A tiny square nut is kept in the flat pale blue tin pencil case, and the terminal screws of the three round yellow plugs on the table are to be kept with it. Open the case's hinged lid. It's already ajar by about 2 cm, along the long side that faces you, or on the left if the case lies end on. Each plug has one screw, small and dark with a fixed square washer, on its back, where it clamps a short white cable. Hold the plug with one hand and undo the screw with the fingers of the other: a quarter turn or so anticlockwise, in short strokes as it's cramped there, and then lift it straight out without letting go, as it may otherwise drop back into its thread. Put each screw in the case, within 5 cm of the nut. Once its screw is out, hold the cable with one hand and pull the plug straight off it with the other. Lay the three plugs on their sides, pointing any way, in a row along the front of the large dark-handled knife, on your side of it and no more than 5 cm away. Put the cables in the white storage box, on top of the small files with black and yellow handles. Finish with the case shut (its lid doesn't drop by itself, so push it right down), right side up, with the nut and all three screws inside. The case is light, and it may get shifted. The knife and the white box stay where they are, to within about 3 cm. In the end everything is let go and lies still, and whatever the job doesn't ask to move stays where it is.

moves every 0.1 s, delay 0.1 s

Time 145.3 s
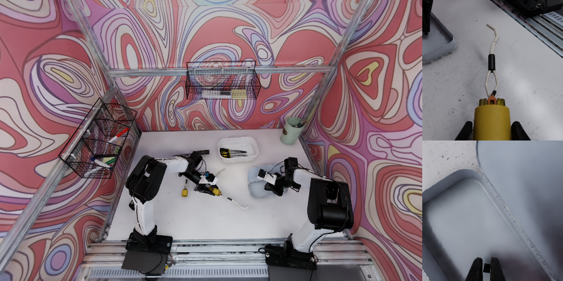C549 R567713355456587522542499591006 L501700344578547459453502412031

hold
hold
hold
hold
R500500499499500501520
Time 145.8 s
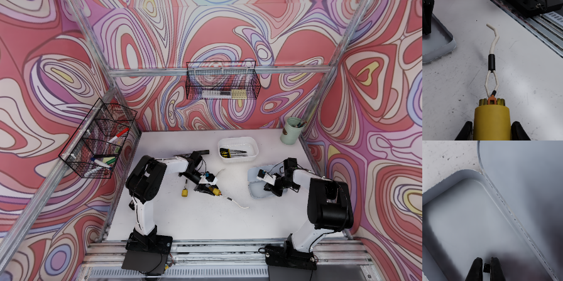C549 R566714355456587522543499590006 L501700344578547459453502412031

R500500499499500501520
R500500498499500501513
R500499498499500501500
R500493496498500501500
R499488494497500501500
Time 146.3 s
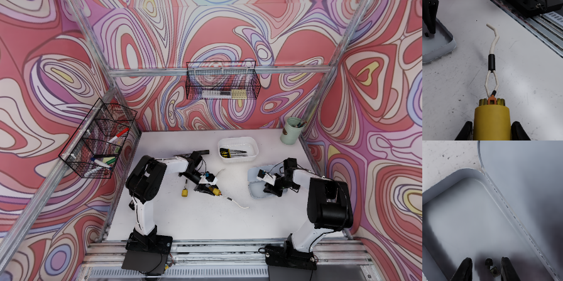C549 R566714354456587521543500590026 L501700344578547459453502412031

R496476494496501500500
R493463497498503498500
R480451500501504496500
R468448498502505495500
R451454492503506496500
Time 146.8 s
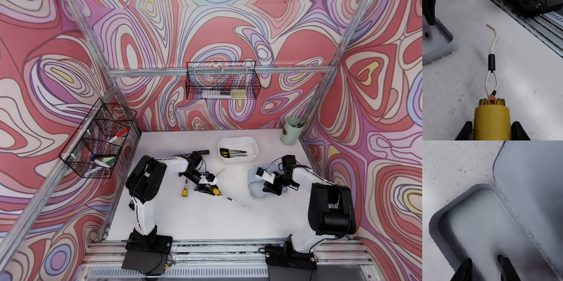C549 R562706352457588518543503590026 L501700344578547459453502412031

R441461489504508497500
R434471485505509500500
R431479482505510503500
R437492480505510505500
R441498480505509507500
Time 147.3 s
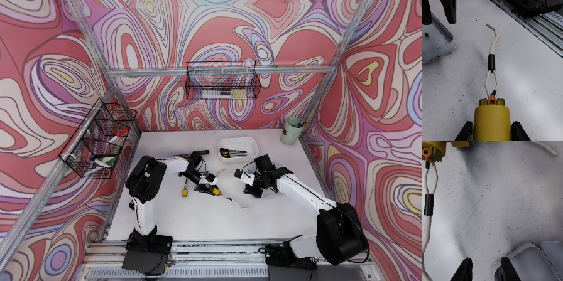C549 R534695343459589520541499591026 L501700344578547459453502412031

R459501484504507507500
R471500489503505506500
R485494500504505505500
R491490507505504504500
R495489509506503504500
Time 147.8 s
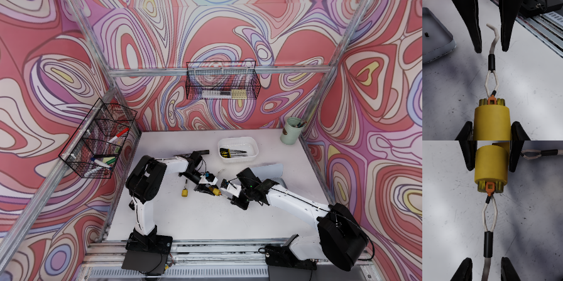C549 R520699333457588518543502590026 L501700344578547459453502412031

R496489508505502503500
R496490508505501503500
R497490507505501503500
R497490507505501503500
R497492505504501502500
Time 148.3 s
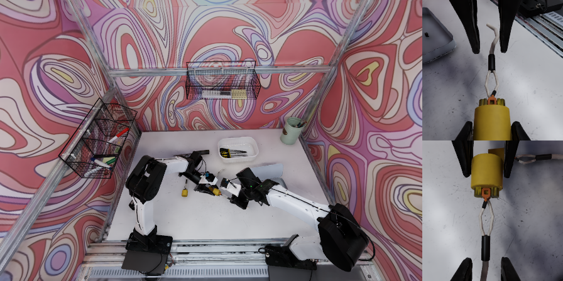C549 R520698335456587521545501589026 L501700344578547459453502412031

R498496503
hold
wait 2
R497502502500500500500
R495504504501501501500
R492509504
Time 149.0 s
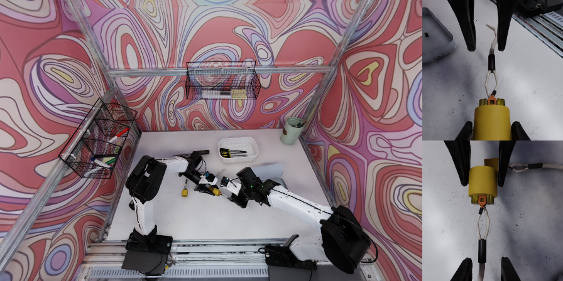C549 R519696336455585525546499589026 L501700344578547459453502412031

R491515503
R495519499
R498518497497500498500
R500512498
R500508500
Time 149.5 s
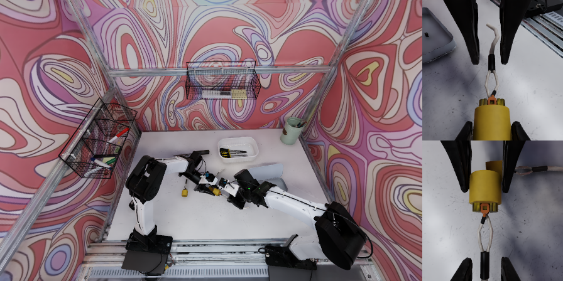C549 R516700336454585525546498589026 L501700344578547459453502412031

R500506500
R500505499
R500505499
R500505499
R500505499
R500503500
hold
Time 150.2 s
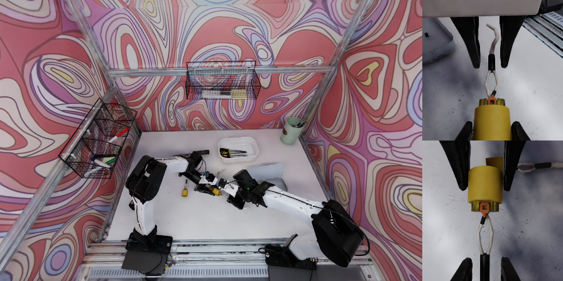C549 R516701336455586524546499589026 L501700344578547459453502412031

hold
hold
R500500500500500500474
R500500500500500500474
R500500500500500500490
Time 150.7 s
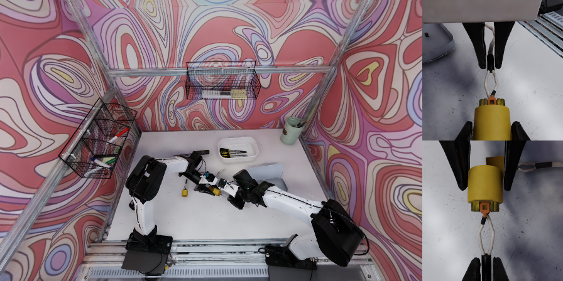C549 R516702336455586524546499589009 L501700344578547459453502412031

R500500500500500500494
R501500500500500500494
R501500500500500500494
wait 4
L498500500500500501490
L496500500500500502490
L493499501501499503490
L489498502501499505490
L485496505502499506490
L481494508504499508490
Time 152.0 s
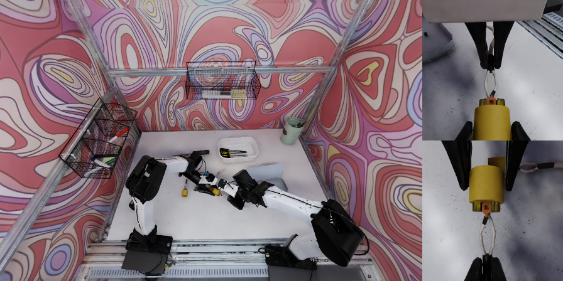C549 R516701336454586524546500589007 L501700344578547459453501412031

L477492511506498509490
R504502498 L474491513507497511490
R504503497 L474489514508497510490
R505503497 L477487515509497509490
R501500499 L486485511508499505490
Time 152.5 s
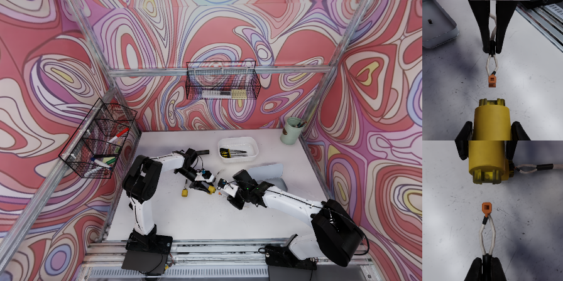C549 R516702336455586524546499589007 L494698348576553462456500410031

L492484509508500503490
R498498502 L494487507507500502490
R497498502 L495488506506500501490
R497498502 L496489504506500501490
R497498502 L497490504506500501490
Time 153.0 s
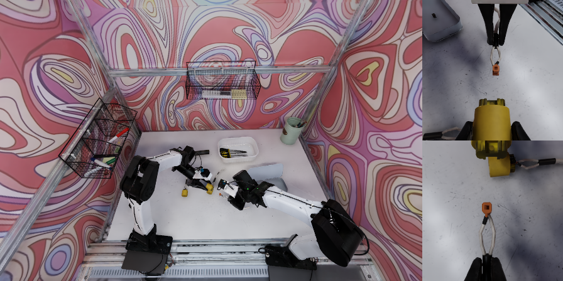C549 R517702335456587523546500589007 L492697350574557464456501410031

R498498502 L497489505506500500490
R498498502 L497490504505500500490
R498498501 L498491504505500500490
R498498501 L499495503503500500490
L500498502
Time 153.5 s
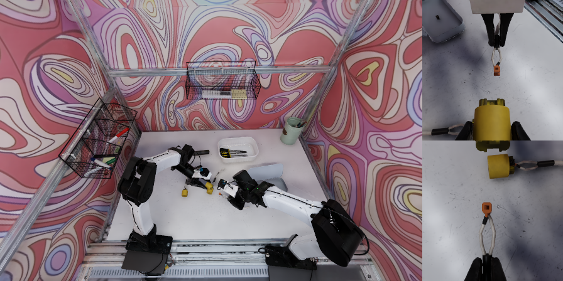C549 R516702336455586524546499589007 L492694351574558467456504410031

hold
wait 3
R499496502500498499494
R499494504499495498494
R495483517500492497494
R492475529500489496494
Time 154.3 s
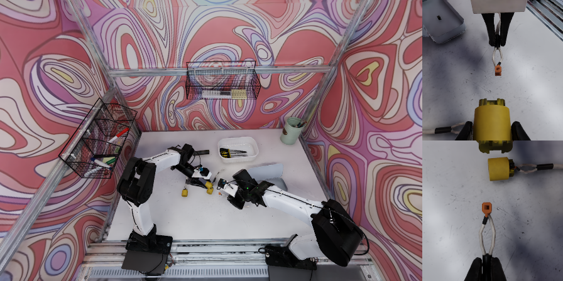C549 R516701336455586524545499589007 L492694351574559467456505410031

R490470544501486495494 L499502500500500501490
R491470550501483494494 L499503501500500502490
R495475555502482494494 L496507506500496507490
R498480555502480494493 L493510510500493513490
R504488556502479494494 L489514522501483522490
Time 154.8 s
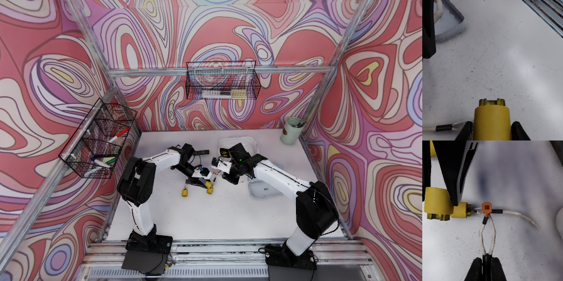C549 R510687358454585524533491594007 L491694351573560468456505410031

R506493558502478494494 L486514534503475530490
R513502558502478494494 L486510547507463533490
R518509557503477495494 L487505556510454533490
R525521553503477496494 L489501559514446527490
R530529551504478496494 L490498562518441522490
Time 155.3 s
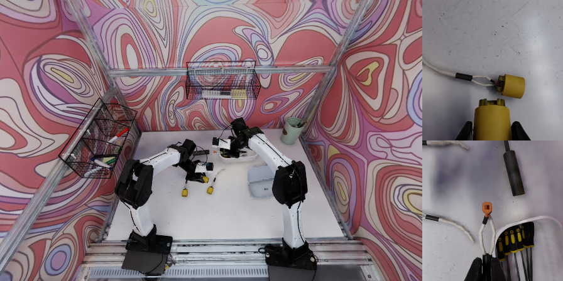C549 R512680389452584524512479597007 L486699362556582488483497401031

R532535542503480497494 L489495562522437513490
R530537535503482497494 L488495560525434506490
R523532521501487498494 L487495557527433497490
R516527511500491498494 L488491557531433491490
R507518499497494499494 L489486556535435483490
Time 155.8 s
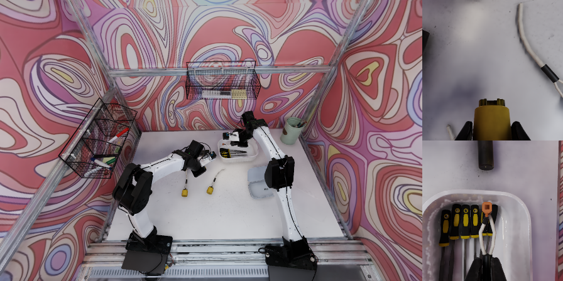C549 R525690413451583525494468594007 L482701379527590535547520414031

R501511496497495500494 L489482554538437478490
R499508494496497501494 L490485550538440473490
R500511493495498501494 L490491546538443470490
R500513493494499500494 L491499538534450470490
R500513493494499500494 L492503530531457472490
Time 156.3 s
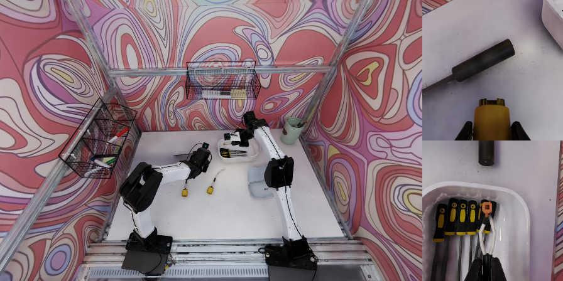C549 R527691415450583525489465593007 L479700394502567574593527473031

R501512494495499500494 L496503521524469478490
R501509495496499500494 L499504514517480483490
R501503497 L500500508512487489490
R501501499 L500497505509491492490
L500497503508494495490
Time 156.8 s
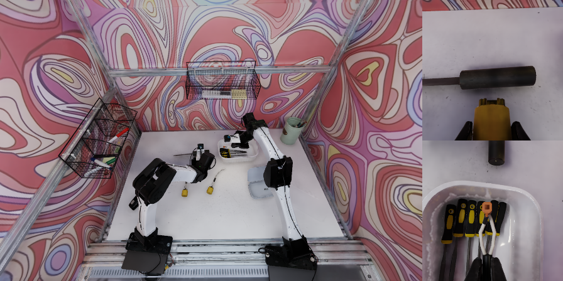C549 R527694413450584520488471595007 L478704401488552584599507509031

R500498502 L500498502507495497490
R500498501 L500499502506496498490
L499500501505496498490
L499501500504496499490
L498501500503497499490
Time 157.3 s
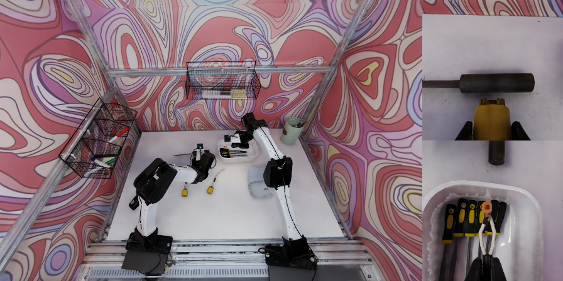C549 R527694413450584520488471595007 L478703402487549586599504512031

hold
hold
hold
hold
hold
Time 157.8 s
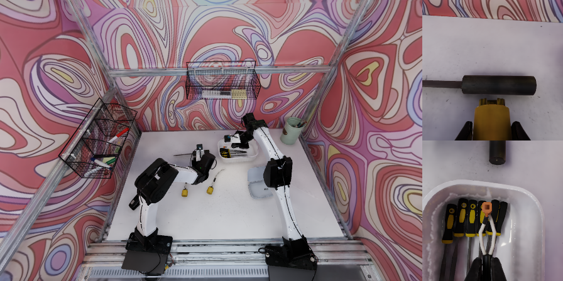C549 R527695413450584519488471595007 L478703402485547587599503515031

R500497501
R500497501
R500497501
R499499505502502501493 L501503501
R499501509502503502494 L502505503500501499490
R498509516503505504493 L502510506
R497512523503507505493 L502514509
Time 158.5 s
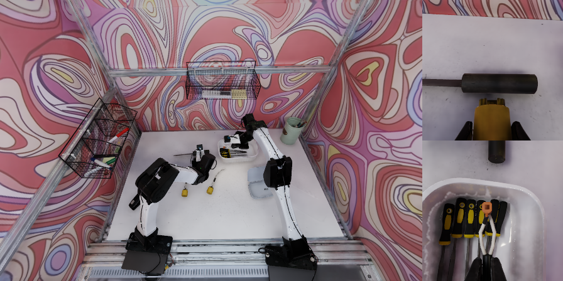C549 R527696414450584521488470595007 L478705402485547587599503515031

R498524524502507505493 L503516509
R498533523500507505493 L502516510
R498537514499506503493 L502511509
R499536507497504502493 L502507507502501499490
R499528502497503501493 L503503505
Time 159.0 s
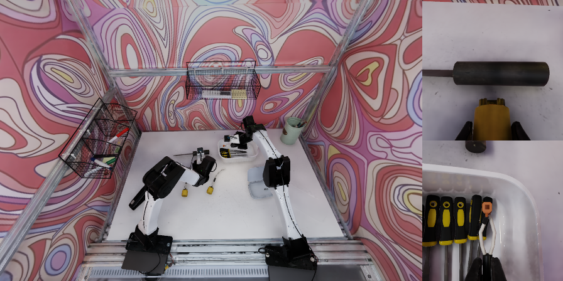C549 R527705420448582525496468595007 L477713403485548587599504515031

R498513503499502501493 L502501504501502500490
R498509502 L502499504
R499508500 L501498503
R499508499 L501498503
R499508499 L501499503
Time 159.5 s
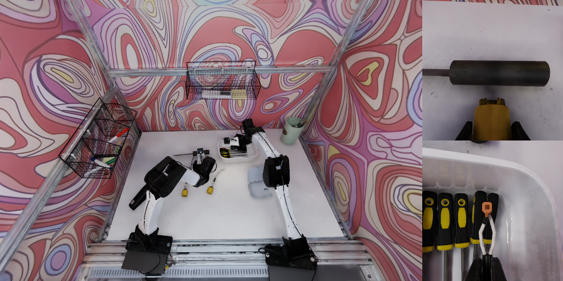C549 R527708420448581526496468595007 L478714403485547587599503515031

R499508499 L501499503
R499506499 L501499502
R499506499 L501499502
R499506499 L501499502
R499504499
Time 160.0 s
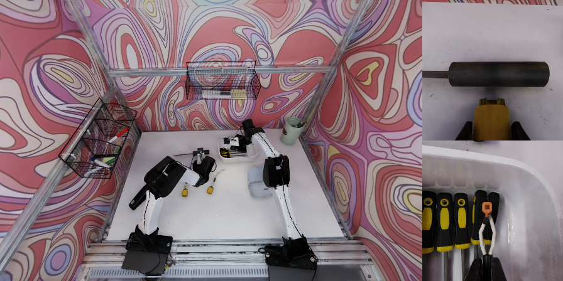C549 R527709420448582525497469595008 L478714404486547587599504514031

R499504499
R499504499
R499503500
R499503499
hold
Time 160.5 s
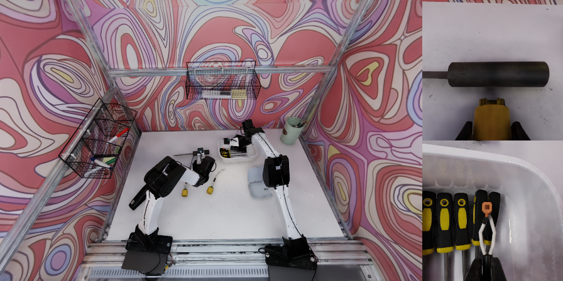C549 R527710420448582525498470595008 L478714404486547587599504514031

R499498500
R499497500
R500497500
R500497500
R500497500
R500497500
R500497500
R500497500
R500497500501500500514 L500500500500500500526
R500498500500500500513 L500500499500500500526
R500497498500500500511 L500501499499500500523
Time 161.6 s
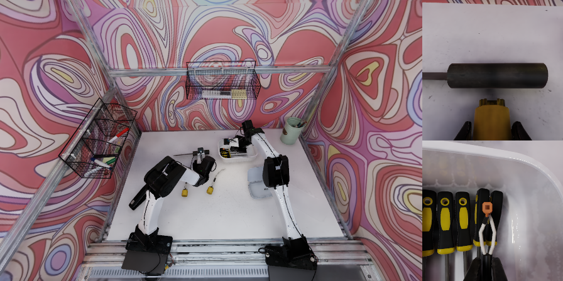C549 R527711420448582524498471596014 L478713404486547587599503514043

R501494498499500500500 L499501499
R501485495 L498499496
R501474494 L497497493498499501500
R500457494501500501500 L497489486498499502500
R499439496505501503500 L498481480498499502500
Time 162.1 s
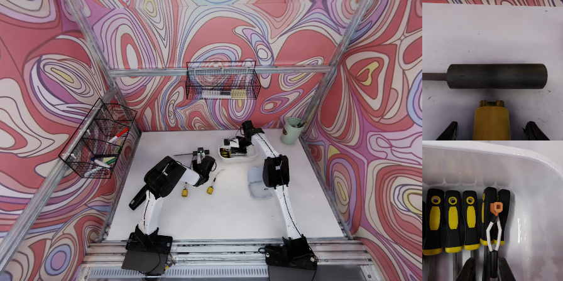C549 R527712418448583522498473596019 L478713404486547587599503514055

R498432493508503507500 L502467469499501501500
R497431489510504510500 L506459460500503500500
R497441481510507514500 L511460446500508499500
R495451482511510517500 L513466437500512499500
R496462473509513520500 L513478428500516499500
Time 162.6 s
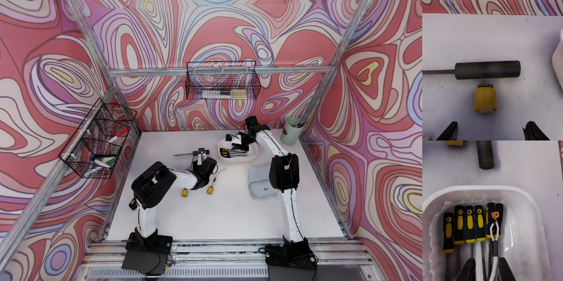C549 R527695412444579526503471596019 L481702395491547588600502508055

R497465470509515522500 L514485424501518499500
R498462462509517525500 L512497423501519498500
R498457460510519527500 L511503424502520497500
R500457454511522529500 L506511433501518496500
R501458451511524531500 L504515441501516496500
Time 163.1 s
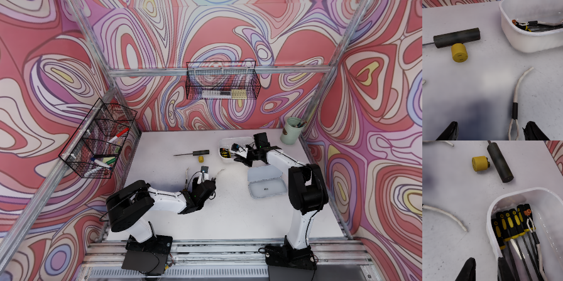C549 R528690387433564538530477592019 L489699361518547586598501478055

R503464446510526532500 L500515458501511497500
R502466444509527533500 L498514469500508499500
R502474447508525530500 L497506484501503498500
R504479451507524528500 L497501493
R502485464505517521500 L496499497
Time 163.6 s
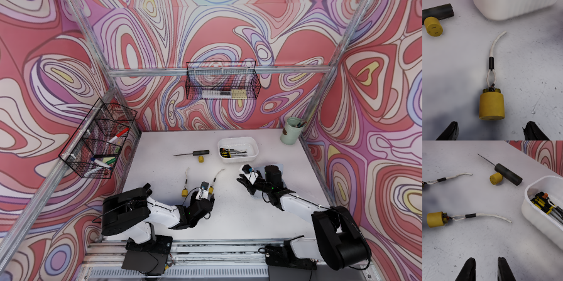C549 R529689355429542557560492580019 L490705347531548582593502464055

R500490473503511515500 L494500497
R500487492504508510500 L494501497
R502487502505506506500 L493502497
R503487508505506504500 L494501498
R503488508505505502500 L496499499
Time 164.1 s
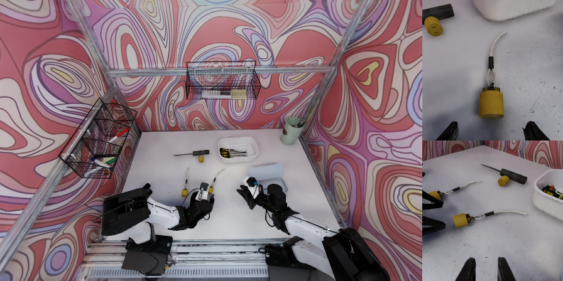C549 R528689344429533562566501575019 L489705346531548582593501464055

R503489507505505502500 L499497500
R503490507505504501500 L501497500
R502491505505503501500 L501498500
R501493503503502501500
R500496502
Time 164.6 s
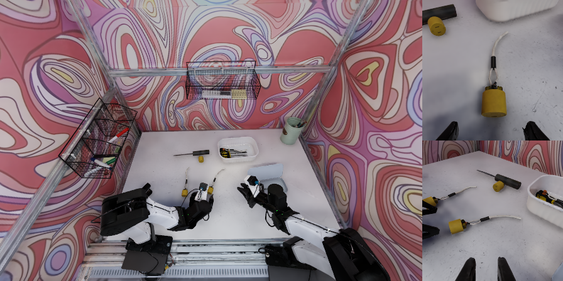C549 R529687346431530566569500573019 L489705346531547583594501465055

hold
hold
hold
R500502499
R500502499
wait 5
L503500502500501499500
L507500504501501497500
L510505507501501497500
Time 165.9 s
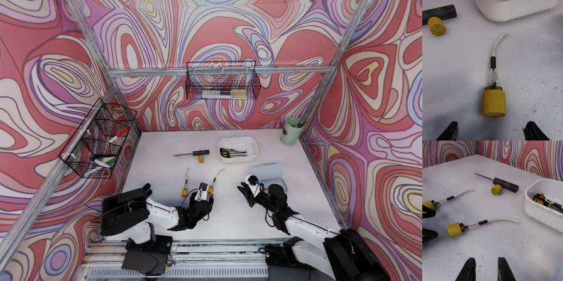C549 R529686346431528567569499572019 L489705346531546583594500465055

L513512510500502497500
L512518513
L512517515500502499500
L512513514
L512511512501502499500
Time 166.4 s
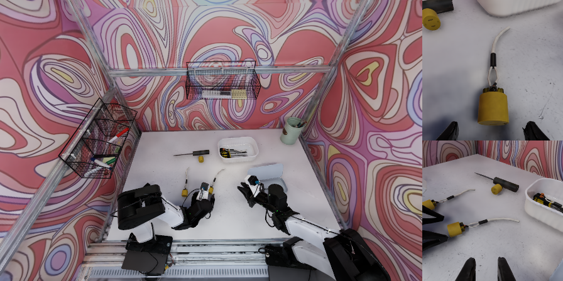C549 R529686346431529567569500572019 L490711349531547583594500465055

L509509510500502500500
L506508508
L505505506
L504505504
L504504502
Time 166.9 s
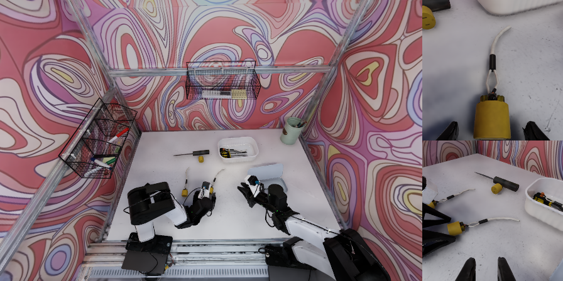C549 R529686346431529567569500572019 L492713352531546583594499466055

L504505502
L503505502
L503505502
L502504501
L502502501
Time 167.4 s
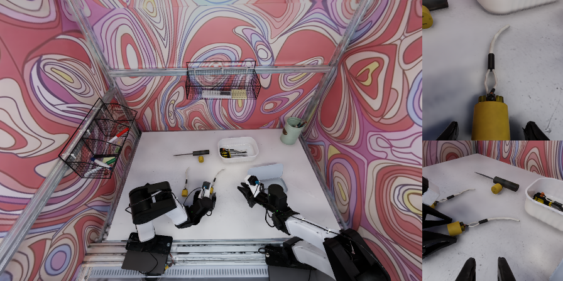C549 R529686346431529567569500572019 L492714352531547583594499465055

hold
hold
hold
hold
L500500500500499501460
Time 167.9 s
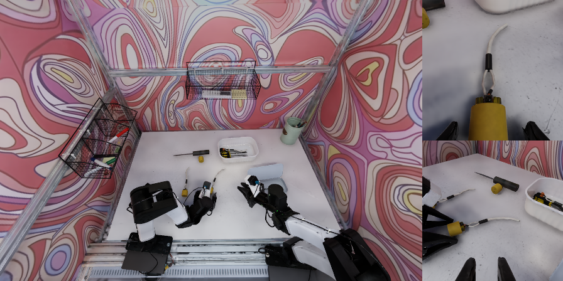C549 R529686346431529567569500572019 L493714353532547582593500464055

L500500500500499501460
L499500500500499501463
L498501499500499501470
L498501499500499501470
L498501499500499501470
